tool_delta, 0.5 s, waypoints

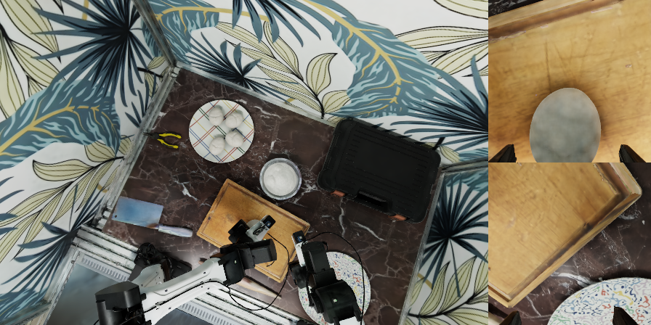R 190 797 -196, -3 100 8, 94 0 34, 64. L 28 850 -115, 23 94 24, 71 1 -70, 79. Camera 909, 0 99 15, 100 0 0

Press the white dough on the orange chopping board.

R498500501500500500469 L526447446501502495501
